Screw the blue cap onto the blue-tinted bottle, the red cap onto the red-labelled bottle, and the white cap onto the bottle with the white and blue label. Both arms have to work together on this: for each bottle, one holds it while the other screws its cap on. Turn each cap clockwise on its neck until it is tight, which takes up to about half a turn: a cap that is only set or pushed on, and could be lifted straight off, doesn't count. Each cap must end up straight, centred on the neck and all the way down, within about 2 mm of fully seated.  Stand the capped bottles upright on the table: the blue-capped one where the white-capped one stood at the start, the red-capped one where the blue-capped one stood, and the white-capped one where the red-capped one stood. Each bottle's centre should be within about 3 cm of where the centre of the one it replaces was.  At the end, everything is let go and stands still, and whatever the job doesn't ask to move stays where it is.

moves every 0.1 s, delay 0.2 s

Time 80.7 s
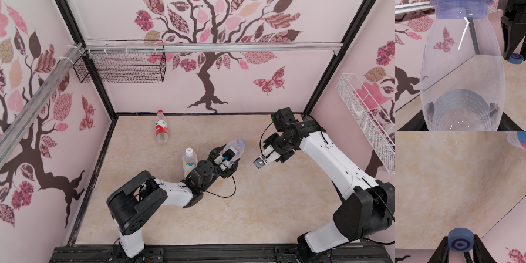C549 R571672369491594533440468574030 L535671371567504574570532436067

R473456488514491504490 L489478505507501510490
R480462492512494504490 L491480504506501507490
R476454489514493506490 L488475504508501509490
R470448486515491507490 L484472504509501511490
R460438482518487508490 L477465506511501513490
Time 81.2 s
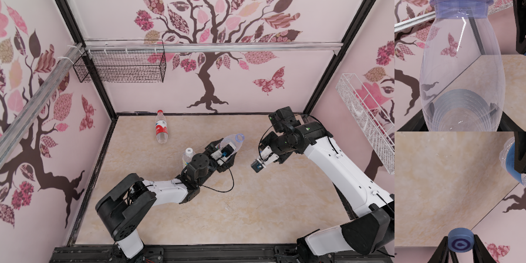C549 R563662365485590541434460564030 L531664373566502575567543440067

R458431480519487510490 L473458506513501513490
R463438483517489510490 L474464503512502513490
R468447486514491509490 L476474500509502514490
R471454488513492508490 L478482498507503514490
R480466493510495507490 L487490497504503511490
